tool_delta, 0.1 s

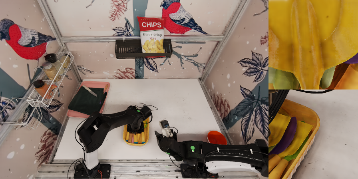R 145 718 305, -30 50 81, 93 -2 36, 47. L 0 829 348, -3 100 5, 100 3 0, 20. Camera 874, 0 76 65, 100 1 0

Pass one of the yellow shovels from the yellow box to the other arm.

R505468489492503505499 L512511442498501493480
